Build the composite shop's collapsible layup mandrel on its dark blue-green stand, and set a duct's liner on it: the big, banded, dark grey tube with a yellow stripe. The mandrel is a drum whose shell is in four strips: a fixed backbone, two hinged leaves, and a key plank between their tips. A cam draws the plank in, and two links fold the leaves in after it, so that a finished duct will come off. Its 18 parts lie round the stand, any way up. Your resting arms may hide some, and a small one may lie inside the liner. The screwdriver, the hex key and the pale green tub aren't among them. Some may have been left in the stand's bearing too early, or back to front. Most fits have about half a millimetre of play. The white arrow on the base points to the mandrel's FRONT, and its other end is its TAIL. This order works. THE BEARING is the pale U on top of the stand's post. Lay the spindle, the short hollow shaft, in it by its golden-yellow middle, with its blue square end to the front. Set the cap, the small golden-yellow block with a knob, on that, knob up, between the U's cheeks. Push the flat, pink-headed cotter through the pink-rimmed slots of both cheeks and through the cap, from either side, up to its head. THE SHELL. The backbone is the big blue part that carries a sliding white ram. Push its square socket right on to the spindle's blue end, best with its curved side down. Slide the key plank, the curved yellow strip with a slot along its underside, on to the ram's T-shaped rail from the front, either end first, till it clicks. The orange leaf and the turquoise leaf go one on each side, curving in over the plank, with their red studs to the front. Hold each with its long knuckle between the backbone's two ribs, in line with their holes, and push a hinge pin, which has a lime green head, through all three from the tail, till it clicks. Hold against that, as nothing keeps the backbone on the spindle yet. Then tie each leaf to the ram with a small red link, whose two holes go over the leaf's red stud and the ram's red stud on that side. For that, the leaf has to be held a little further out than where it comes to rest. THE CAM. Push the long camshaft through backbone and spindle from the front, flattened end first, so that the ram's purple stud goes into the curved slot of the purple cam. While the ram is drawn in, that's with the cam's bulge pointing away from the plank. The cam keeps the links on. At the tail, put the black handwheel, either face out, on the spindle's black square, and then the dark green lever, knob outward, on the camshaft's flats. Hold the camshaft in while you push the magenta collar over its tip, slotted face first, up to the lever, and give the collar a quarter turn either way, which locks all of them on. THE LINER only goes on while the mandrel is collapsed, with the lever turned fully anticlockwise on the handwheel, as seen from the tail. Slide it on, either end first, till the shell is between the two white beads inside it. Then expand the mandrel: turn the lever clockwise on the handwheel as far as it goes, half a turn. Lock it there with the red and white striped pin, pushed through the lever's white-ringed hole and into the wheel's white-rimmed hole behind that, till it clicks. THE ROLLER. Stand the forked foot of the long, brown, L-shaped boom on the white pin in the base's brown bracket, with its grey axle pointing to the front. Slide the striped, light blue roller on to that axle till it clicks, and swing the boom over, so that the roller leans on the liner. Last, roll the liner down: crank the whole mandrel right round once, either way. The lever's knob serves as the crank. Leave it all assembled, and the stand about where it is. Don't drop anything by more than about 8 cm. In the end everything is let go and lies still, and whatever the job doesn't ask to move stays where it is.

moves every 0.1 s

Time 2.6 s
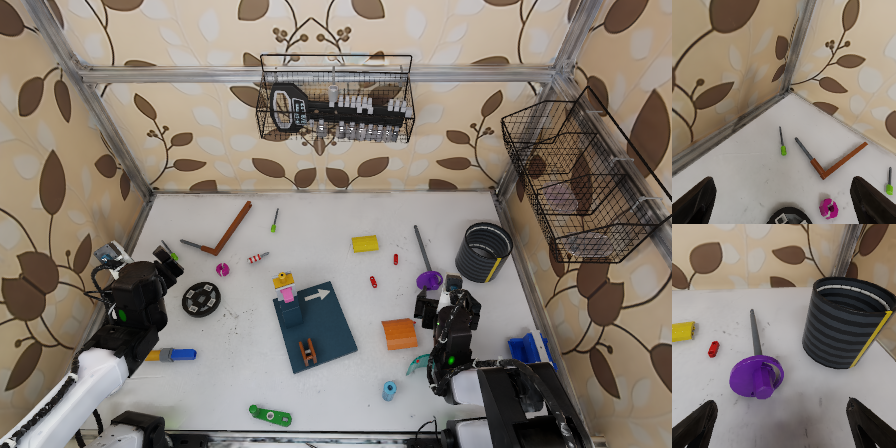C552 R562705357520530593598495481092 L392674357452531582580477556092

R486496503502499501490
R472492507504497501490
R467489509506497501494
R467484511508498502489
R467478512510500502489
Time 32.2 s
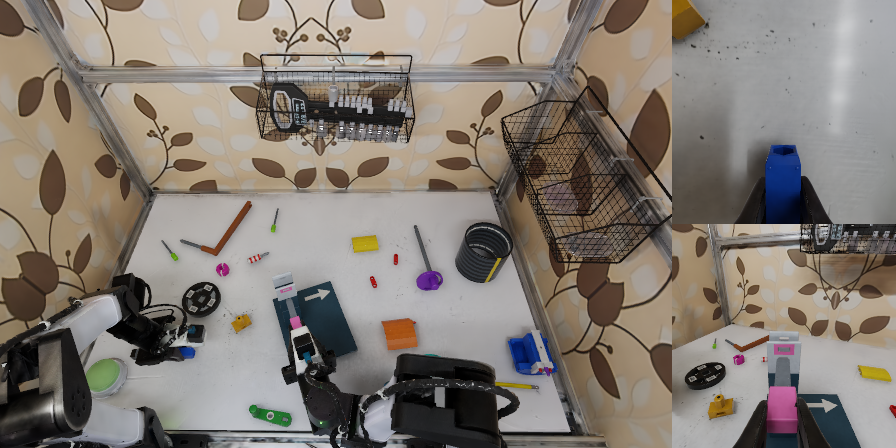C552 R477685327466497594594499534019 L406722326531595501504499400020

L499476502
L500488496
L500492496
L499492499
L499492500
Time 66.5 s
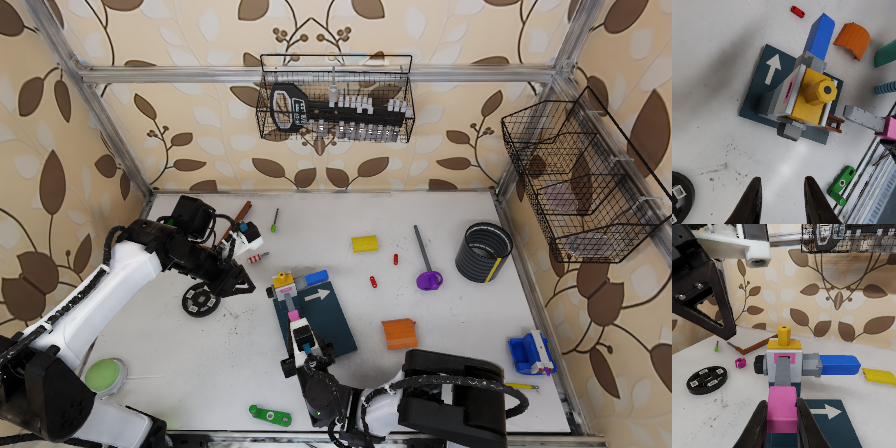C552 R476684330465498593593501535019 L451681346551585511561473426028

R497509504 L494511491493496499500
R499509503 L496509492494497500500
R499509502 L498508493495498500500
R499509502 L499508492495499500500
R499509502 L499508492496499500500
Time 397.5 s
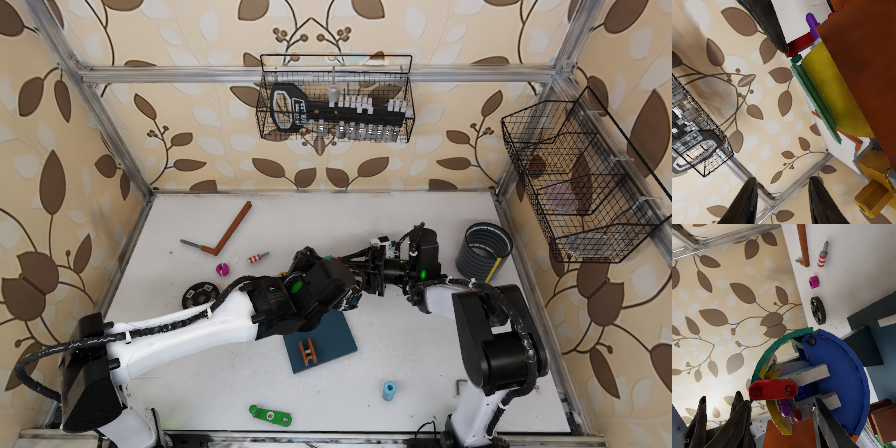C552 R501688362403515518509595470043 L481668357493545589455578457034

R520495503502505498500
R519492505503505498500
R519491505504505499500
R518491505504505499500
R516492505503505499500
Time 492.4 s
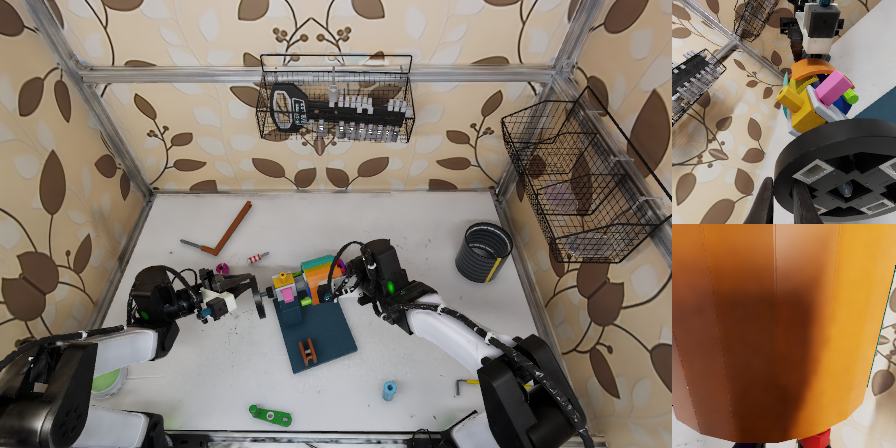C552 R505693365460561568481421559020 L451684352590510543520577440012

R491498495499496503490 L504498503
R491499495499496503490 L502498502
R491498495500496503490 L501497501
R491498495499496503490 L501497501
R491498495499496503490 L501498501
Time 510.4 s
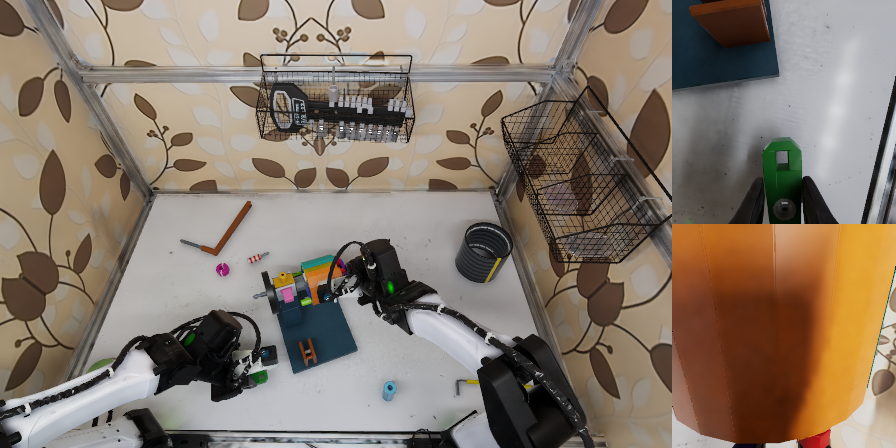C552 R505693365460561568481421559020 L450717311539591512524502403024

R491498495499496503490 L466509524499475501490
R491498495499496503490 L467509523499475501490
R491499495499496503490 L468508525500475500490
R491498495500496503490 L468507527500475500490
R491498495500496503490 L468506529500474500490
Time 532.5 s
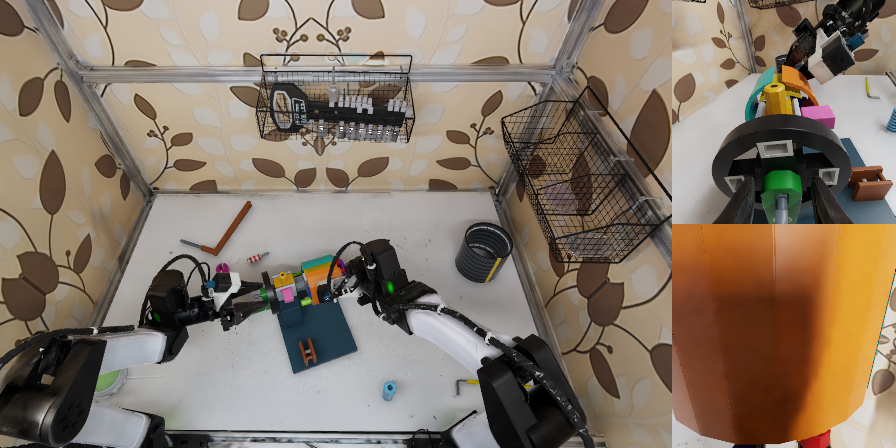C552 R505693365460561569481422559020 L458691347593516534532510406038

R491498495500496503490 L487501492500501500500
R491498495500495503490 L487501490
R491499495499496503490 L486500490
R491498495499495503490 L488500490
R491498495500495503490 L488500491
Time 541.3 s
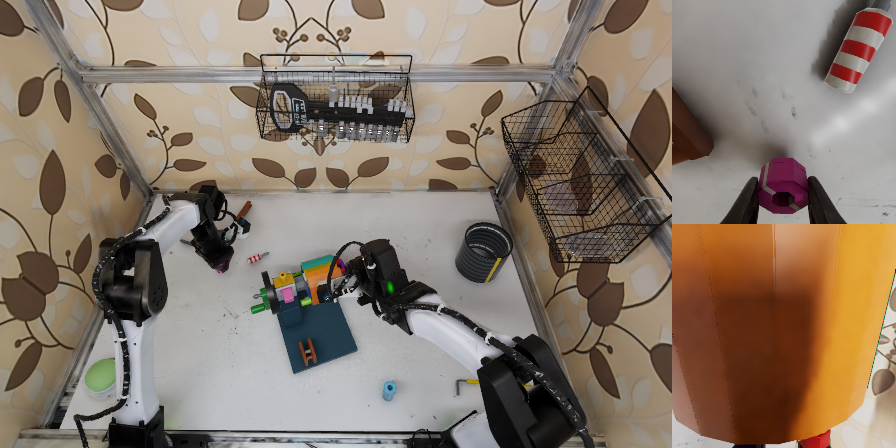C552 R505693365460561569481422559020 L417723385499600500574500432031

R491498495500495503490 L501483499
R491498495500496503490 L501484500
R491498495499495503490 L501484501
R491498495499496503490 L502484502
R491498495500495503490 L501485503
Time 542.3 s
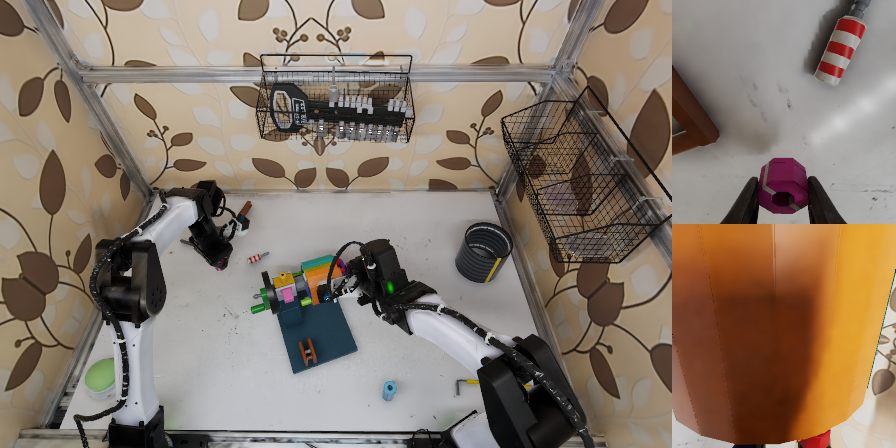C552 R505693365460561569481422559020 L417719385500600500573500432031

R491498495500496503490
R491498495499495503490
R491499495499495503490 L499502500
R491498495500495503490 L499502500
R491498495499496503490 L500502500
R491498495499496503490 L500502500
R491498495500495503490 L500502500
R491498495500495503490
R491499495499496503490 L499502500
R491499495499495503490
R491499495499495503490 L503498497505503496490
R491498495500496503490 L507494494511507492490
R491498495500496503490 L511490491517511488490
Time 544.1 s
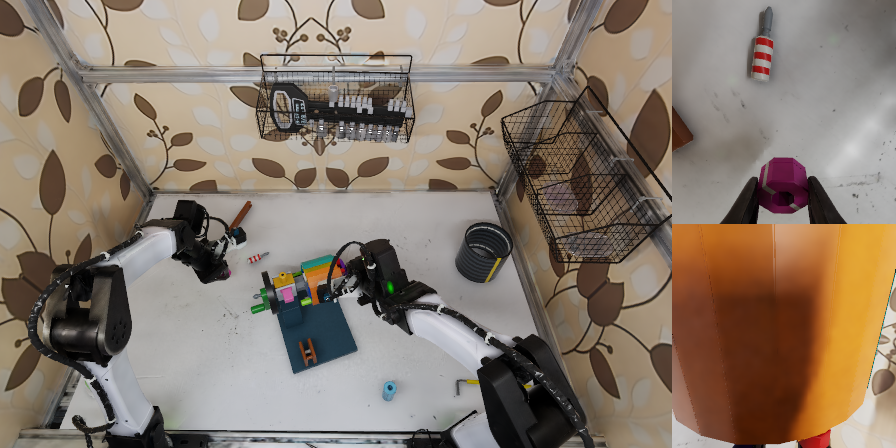C552 R505693365460561569481422559020 L423715375523595523559505420031

R491498495499495503490 L516488501526514485490
R491499495499495503490 L516485502527515484490
R491498495499495503490 L516483502528515484490
R491498495499495503490 L516482501528515484490
R491498495499495503490 L516481499528515485490
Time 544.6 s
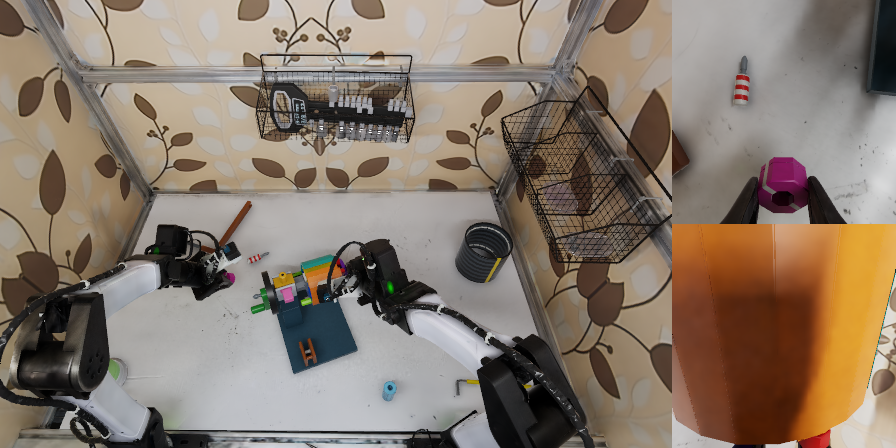C552 R505693365460561569481422559020 L427713369543581540549517414031

R491498495500495503490 L516480497528515485490
R491498495500495503490 L516478495529515485490
R491498495499495503490 L515477494529515485490
R491499495499495503490 L514475492530515486490
R491498495499495503490 L514473491530516486490
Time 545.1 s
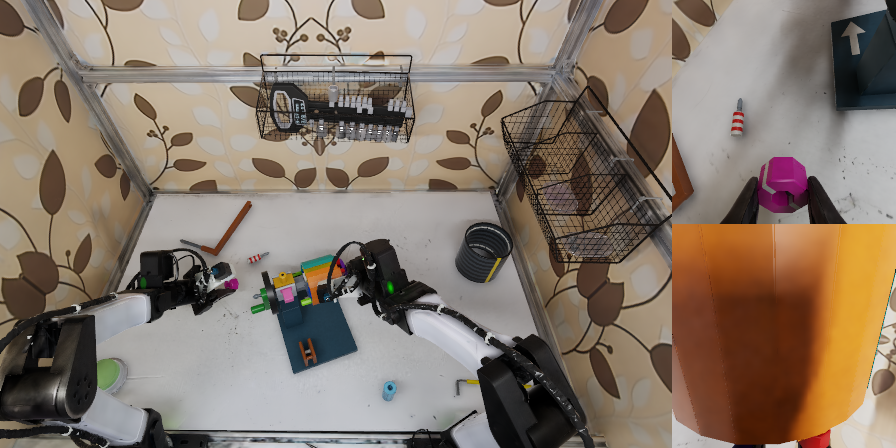C552 R505693365460561569481422559020 L431710364562559551540532414031

R491498495500496503490 L514472488530516487490
R491499495499495503490 L514470486530517487490
R491498495499495503490 L514469482531517488490
R491499495499496503490 L513468480531517489490
R491499495499495503490 L514468476531518490490
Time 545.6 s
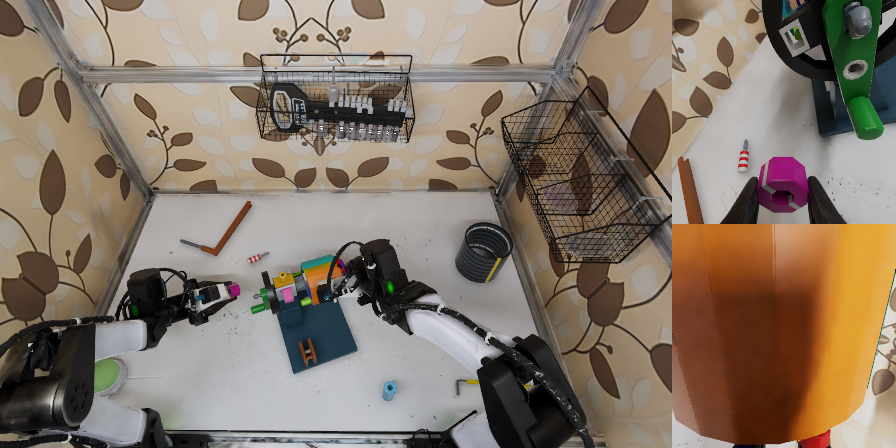C552 R505693365460561569481422559020 L435704356578534553533550420031

R491498495500495503490 L515467475531518490490
R491499495499496503490 L516467473530519492490
R491498495499495503490 L516471473526518493490
R491498495500495503490 L513478478520514495490
R491498495500496503490 L514481479518513495490
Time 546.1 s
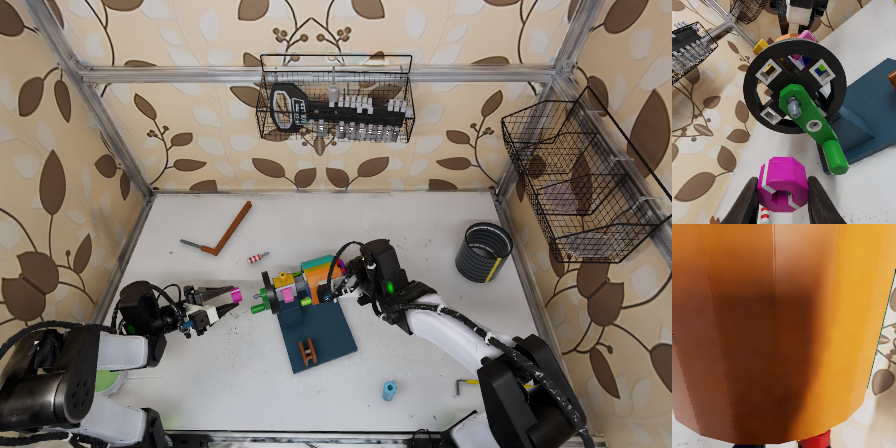C552 R505693365460561569481422559020 L440694348589511544524571434031

R491498495499495503490 L516481480517512496490
R491498495500495503490 L516486484513510497490
R491499495499495503490 L515490488508507498490
R491499495499495503490 L512497493503504498490
R491498495500496503490 L510502495500503498490
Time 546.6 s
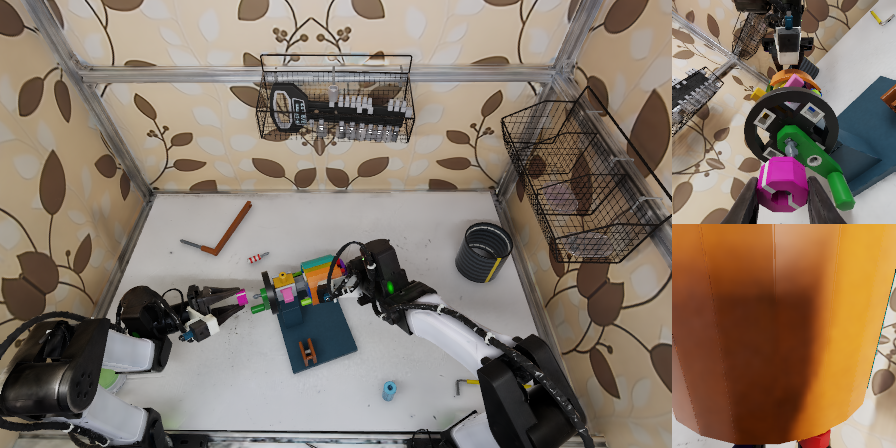C552 R505693365460561569481422559020 L446689344594503535519580442031

R491498495500496503490 L507505496
R491499495499495503490 L503504497
R491499495499495503490 L501503498
R491498495500496503490 L500504498497499499490
R491498495500496503490 L500504498497499499490
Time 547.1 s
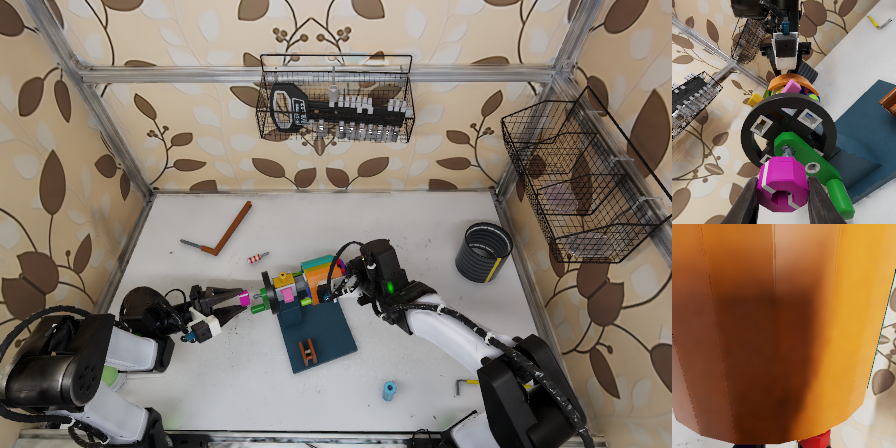C552 R505693365460561569481422559020 L447689343594503534518580443031

R491498495499496503490 L500505498497499499490
R491498495499495503490 L500504499497499499490
R491498495500495503490 L500503501
R491498495500496503490
R491498495499496503490
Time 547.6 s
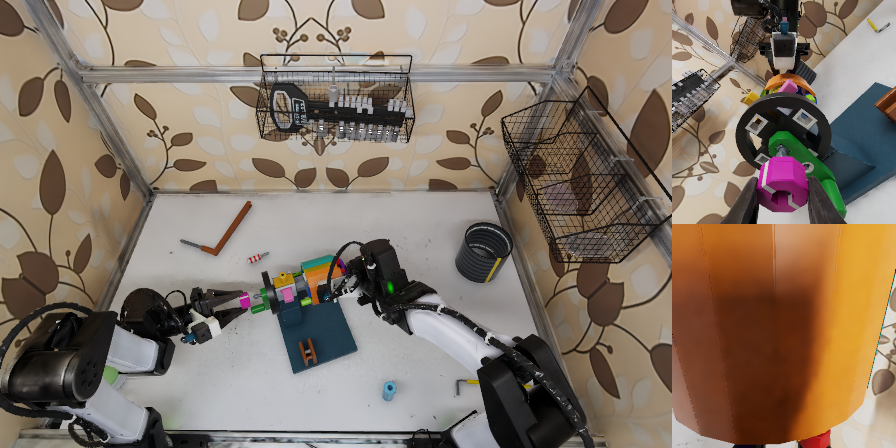C552 R505693365460561569481422559020 L447690343594503534519578441031

R491499495499495503490
R491498495500495503490
R491498495500495503490
R491498495499495503490
R491498495499496503490 L502501500
R491499495499495503490 L503501501500499501490
R491498495500495503490 L503501501
R491498495500495503490 L502500501
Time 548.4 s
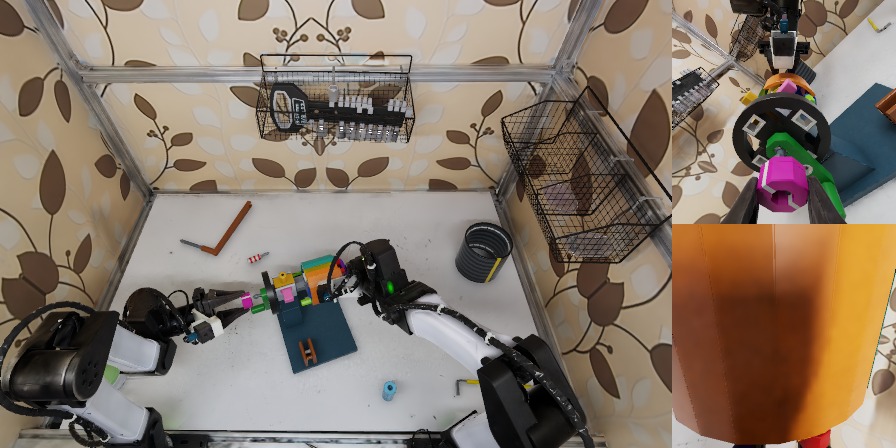C552 R505693365460561569481422559020 L448691343594503534519577440031

R491499495499496503490
R491498495499495503490 L501499501
R491498495500495503490 L501498501
R491498495500496503490 L501498500
R491498495499495503490 L501498500
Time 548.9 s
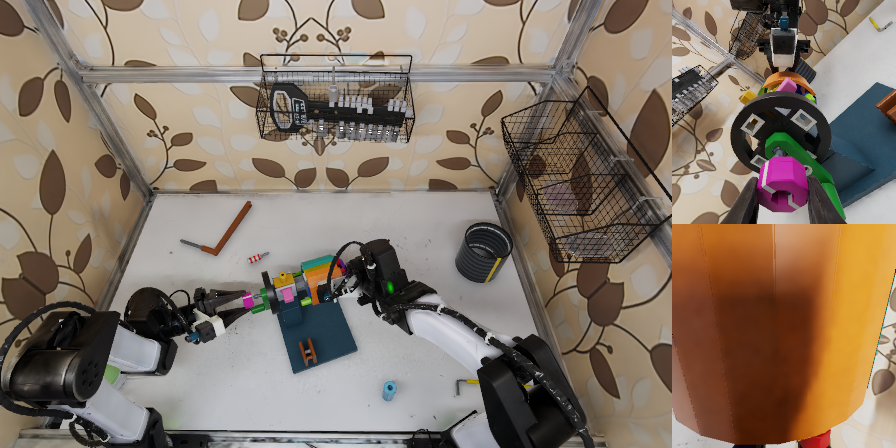C552 R505693365460561569481422559020 L449691343594504535520577439031

R491498495499496503490 L501498501
R491498495500495503490 L501498501
R491499495499495503490 L501498501
R491499495499496503490 L501497501
R491498495500496503490 L501497501
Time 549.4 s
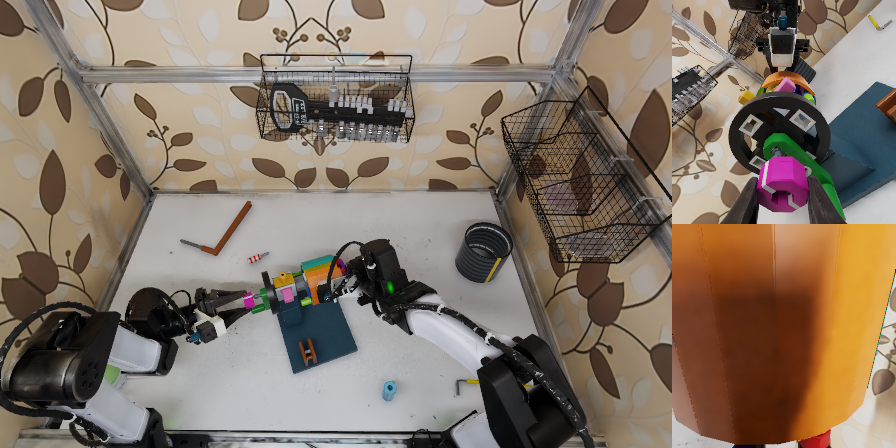C552 R505693365460561569481422559020 L449691343594504535519577440031

R491498495500495503490 L501497501
R491499495499495503490 L501498502
R491499495499495503490 L501499502
R491498495500495503490 L501499502
R491498495500496503490 L502499501
R491498495499495503490
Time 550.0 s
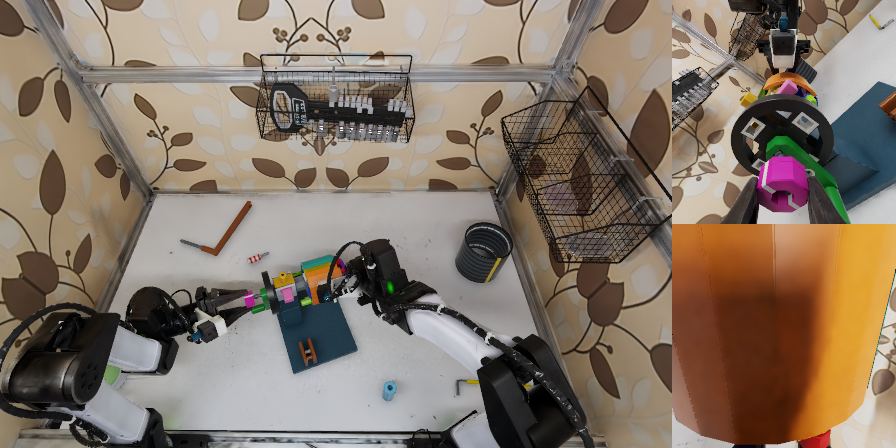C552 R505693365460561569481422559020 L449691344594504535519578441031

R491499495499496503490 L502500501
R491498495500495503490 L502500501
R491498495500495503490 L503500502
R491498495499495503490 L503500503
R491498495499496503490 L504500504
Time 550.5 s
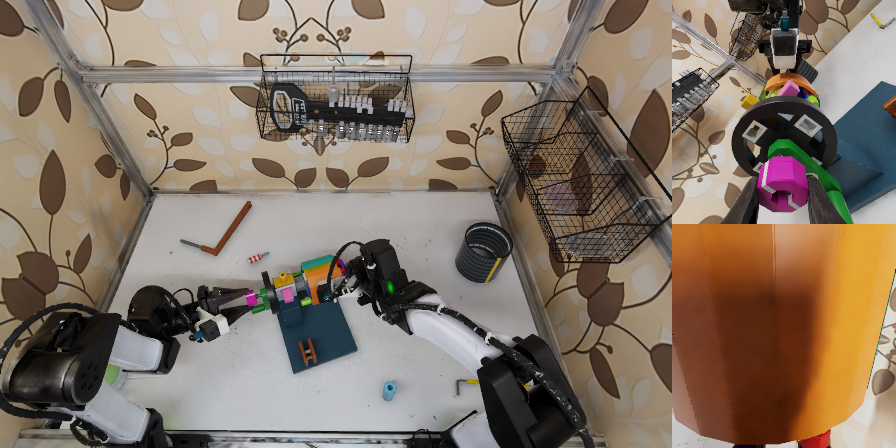C552 R505693365460561569481422559020 L450690344594504535519579441031

R491498495500495503490 L505501504
R491499495499495503490 L508501503
R491499495499495503490 L510501503
R491498495500495503490 L508501503500501499490
R491498495500496503490 L506501502
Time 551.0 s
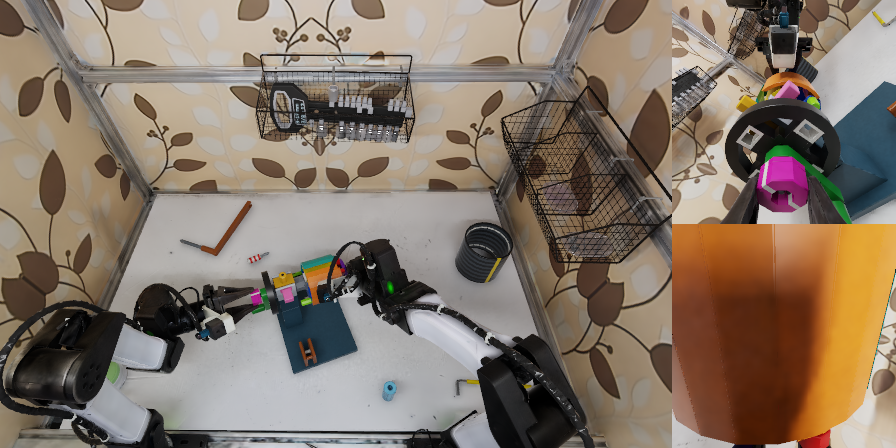C552 R505693365460561569481422559020 L453691345593504535519578441031

R491499495499495503490 L503499501
R491498495500495503490
R491498495500496503490
R491498495500496503490
R492498495500496503490
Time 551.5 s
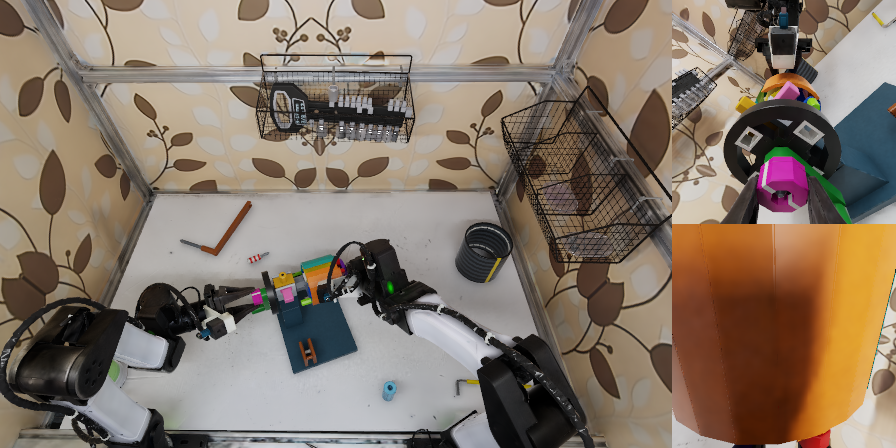C552 R505693365460561569481422559020 L453691345594504535519578441031

R492499495499496503490
R491499495500496503490
R491498495500496503490
R491498495500496503490
R491498495500496503490
R491498495500496503490
R492499496500496503490
R492499495500496503490 L502500500495500498490
R491498495500495503490 L502500500490500496490
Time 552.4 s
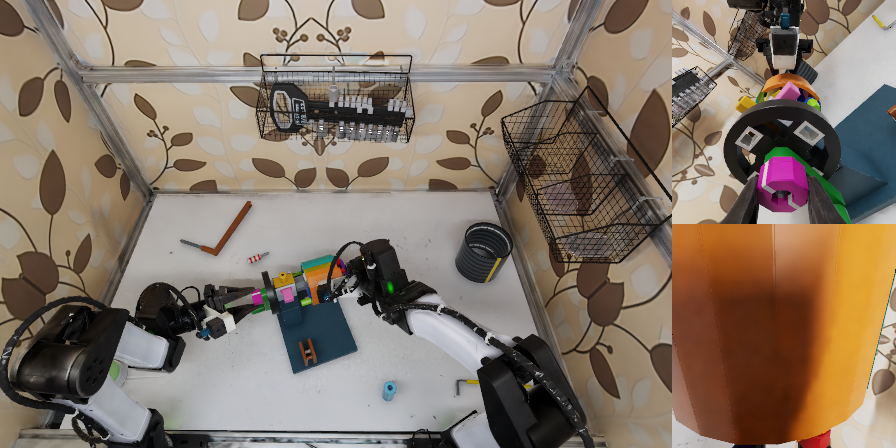C552 R505693365460561569481422559020 L453691345594503535520577439031

R491499495500496503490 L502500500486500495490
R491498495500496503490 L502500499485501495490
R492498496500496503490 L502500499485501495490
R491498495500496503490 L502500499485500495490
R491498495500496503490 L502500500483500494490
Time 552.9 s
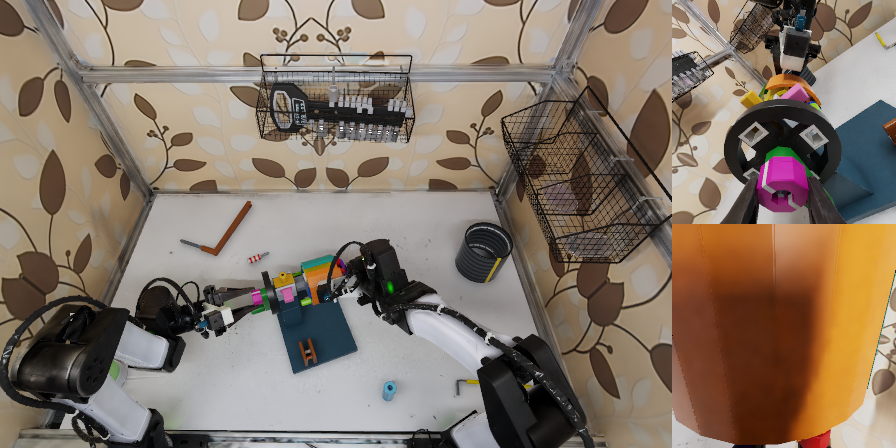C552 R505693365460561569481422559020 L453691345594503535525565428031

R491498495500496503490 L502500500482500494490
R491498495500495503490 L502500499480500493490
R491498495500495503490 L502500499479500493490
R491498495500495503490 L502500499476500492490
R491498495500495503490 L502500499474500491490
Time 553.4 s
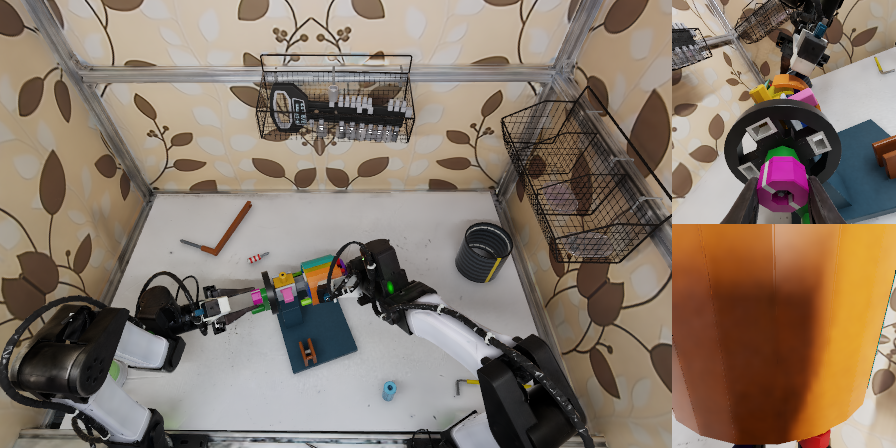C552 R505693365461561569481422559020 L453691345594503535530544415031

R491498495500495503490 L502500499472500490490
R491499495500495503490 L502500499472500490490
R491498495500495503490 L502500499472500490490
R491498495500495503490 L502500499472500490490
R491498495500495503490 L502500499472500490490
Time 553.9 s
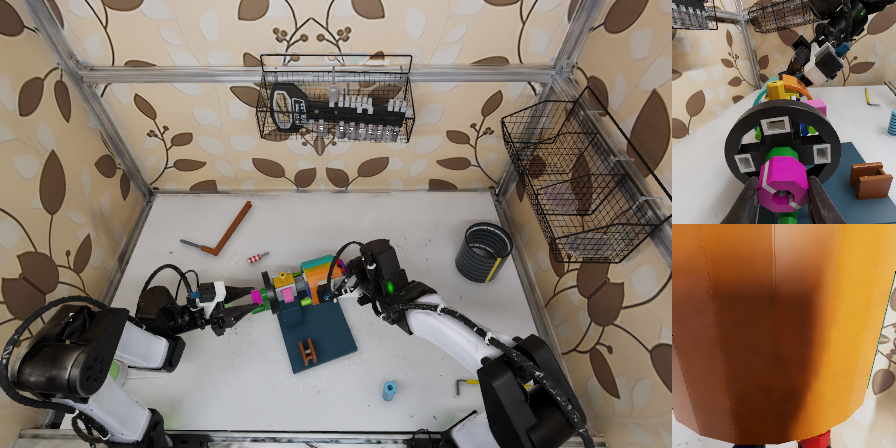C552 R505693365461561569481422559020 L453691345594503535534511407031

R491498495500495503490 L501500499472500490490
R491498495500495503490 L501500499472500490490
R491498495500495503490 L501500500472500491490
R491498495500495503490 L501501500472500491490
R491498495500495503490 L501501500472500491490
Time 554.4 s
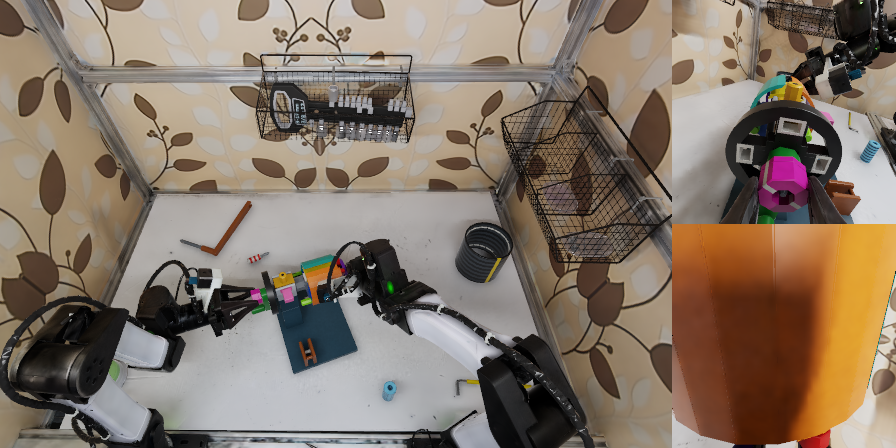C552 R505693365461561569481422559020 L453691345594503535535477409031

R491498495500495503490 L501501499472500490490
R491498495500495503490 L501501499471500490490
R491498495500495503490 L501501499472500490490
R491498495500495503490 L501501499472500491490
R491498495500495503490 L501501499475500492490
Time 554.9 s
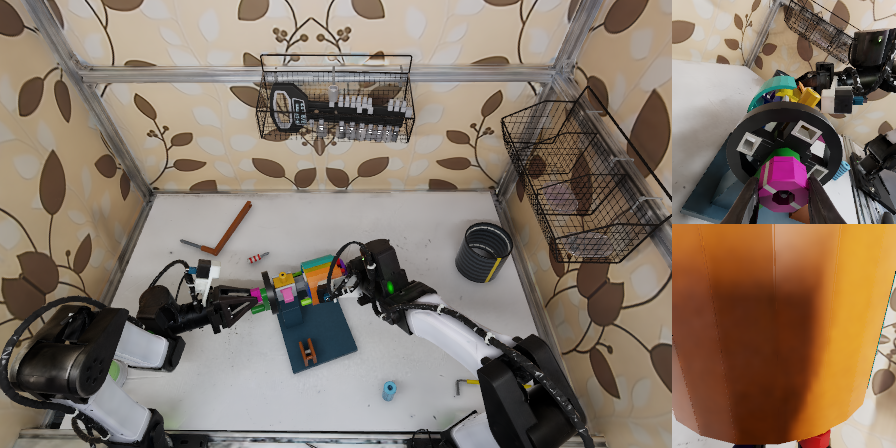C552 R505693365461561569481422559020 L453691346594503535531445422031

R491499495500495503490 L501501499478501493490
R491498495500495503490 L501501499484501495490
R491498495500495503490 L501501499490501497490
R491498495500495503490 L501501498494501499490
R491498495500495503490 L501501498497501500490
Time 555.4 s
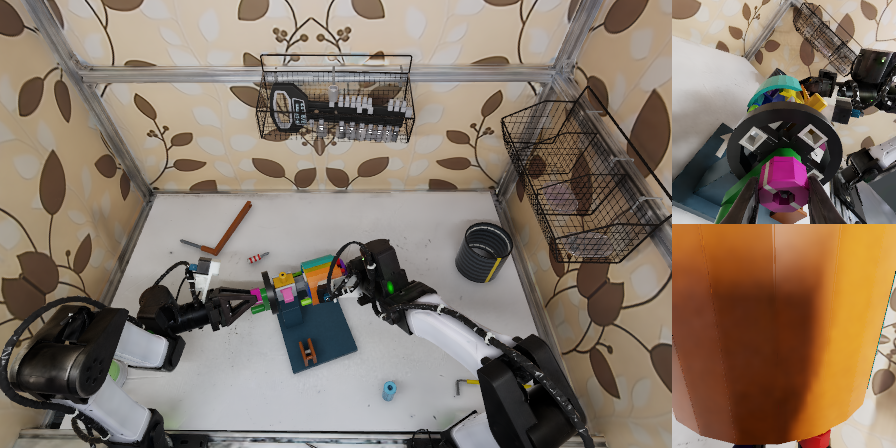C552 R505693365461561569481422559020 L453691346594503535528433432031

R491498495500495503490 L501501498
R491498495500495503490 L501501498
R491498495500495503490 L501501498
R491498495500495503490 L501501498
R491499495500495503490 L501501498
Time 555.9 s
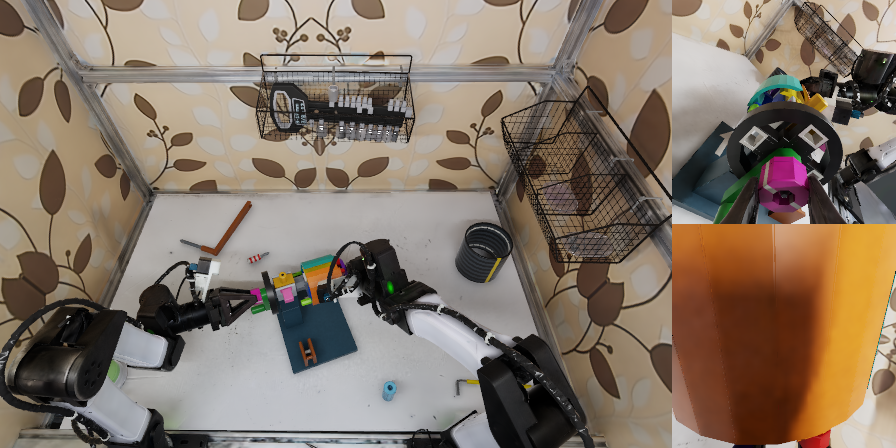C552 R505693365461561569481422559020 L453691346594504535528431433032

R491498495500495503490 L501501499
R491498495500495503490 L501501499
R491498495500496503490 L501501499
R491498495500495503490
R491498495500495503490 L501501499500501500514
R491498495500495503490 L501501499501501500514
R491498495500496503490 L501501499500501500512
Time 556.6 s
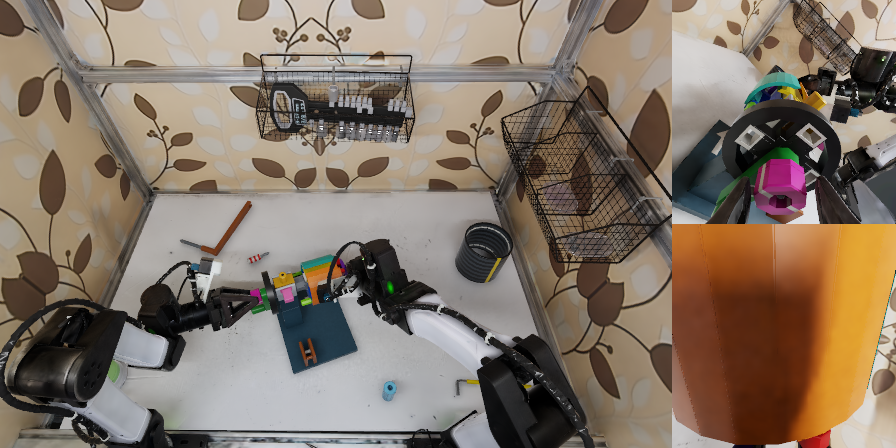C552 R505693365460561569481422559020 L454691345594504533527431433043

R491498495500496503490
R492499495500496503490 L497500502
R491498495500496503490 L498500502
R491498495500495503490 L491500497
R491499495499495503490 L486501493501501500500
R491498495500496503490 L487501493
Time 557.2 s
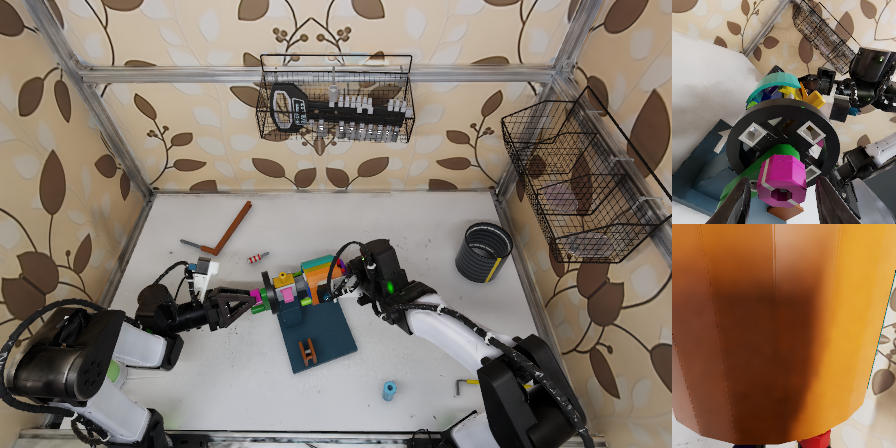C552 R505693365460561569481422559020 L452691345594504533527431433044

R491499495500495503490 L488500490
R491498496500496503490 L490500489
R491498495500496503490 L488500490500500500500
R491498495500495503490 L489499491
R491499495500495503490 L491499491
